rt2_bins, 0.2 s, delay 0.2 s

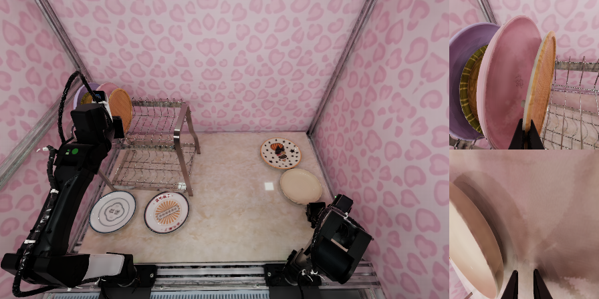R 244 -431 18, 57 8 -82, -82 -3 -57, 14. L 402 339 430, 89 34 -32, 28 -94 -22, 5. Camera -122 -60 890, 64 0 -77, -1 -100 -1

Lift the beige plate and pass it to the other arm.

0 128 128 128 128 127 129 216 128 129 124 125 128 128 255
